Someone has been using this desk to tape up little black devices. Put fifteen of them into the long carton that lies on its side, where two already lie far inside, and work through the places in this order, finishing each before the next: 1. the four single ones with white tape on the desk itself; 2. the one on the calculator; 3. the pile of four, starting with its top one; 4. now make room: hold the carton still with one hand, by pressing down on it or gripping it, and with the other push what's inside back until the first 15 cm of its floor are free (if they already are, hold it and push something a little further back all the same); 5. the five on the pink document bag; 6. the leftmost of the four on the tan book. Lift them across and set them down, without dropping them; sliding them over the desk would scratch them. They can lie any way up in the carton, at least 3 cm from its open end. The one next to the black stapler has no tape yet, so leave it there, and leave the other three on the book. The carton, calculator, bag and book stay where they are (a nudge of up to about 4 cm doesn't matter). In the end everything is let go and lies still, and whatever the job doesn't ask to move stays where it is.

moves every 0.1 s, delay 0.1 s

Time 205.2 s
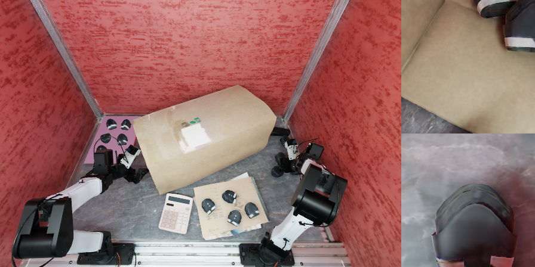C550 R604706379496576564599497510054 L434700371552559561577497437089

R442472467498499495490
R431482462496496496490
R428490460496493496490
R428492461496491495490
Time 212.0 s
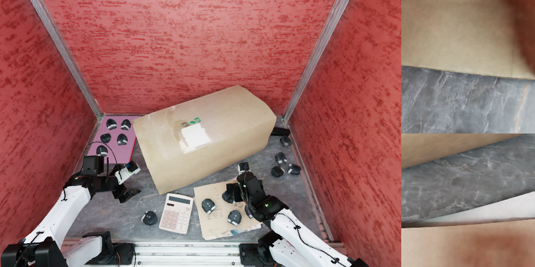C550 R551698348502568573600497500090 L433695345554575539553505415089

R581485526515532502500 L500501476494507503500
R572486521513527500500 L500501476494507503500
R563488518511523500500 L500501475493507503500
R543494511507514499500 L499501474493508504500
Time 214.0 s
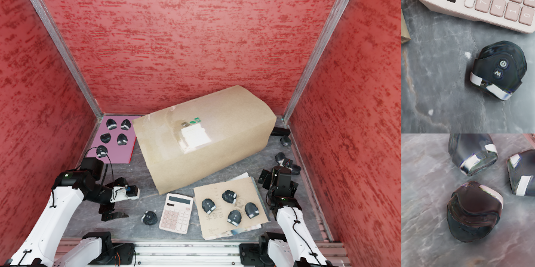C550 R586697354537560571589500454090 L435687320549587505503504400089

L500502486492504502500
L499504487492502502500
L499504487492501502500
L499504488493501501500
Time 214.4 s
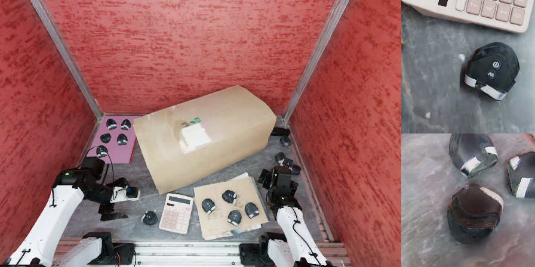C550 R586697354537560571589500454090 L435687320549587504502504400089

L499503488493501501500
L499503489493501501500
L499503492495501501500
L500501495
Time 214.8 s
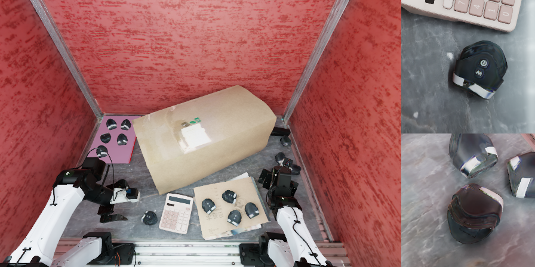C550 R586697354537560571589500454090 L435688318548588499501498400089

L500500498
hold
hold
hold
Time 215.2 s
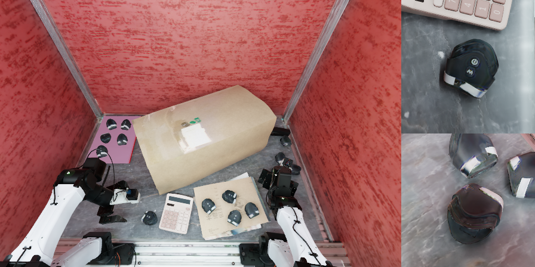C550 R586697353537560571589500454090 L435688317548588497500497400089

hold
L506502506505507495492
L513505511509515490492
L522518516510524482495
L529531519510531475500
L532547513503525476500
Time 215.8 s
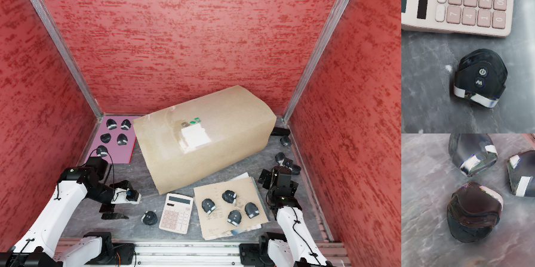C550 R586697353537561570589499454090 L438692320556582491482502402082

L533554510500517478500
L529546503501508486500
L524536501501502492500
L519526501502499495500
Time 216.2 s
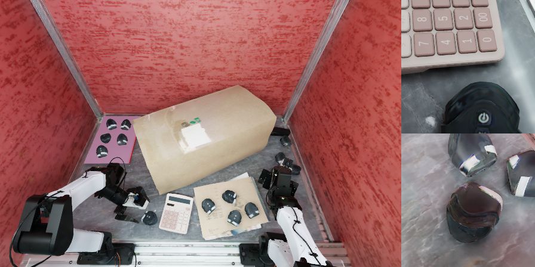C550 R586697353537561570589499454090 L446709319563574476466499406082

L517522499501497495500
L513518493498498496500
L510515487495500497500
L507508490495499497500
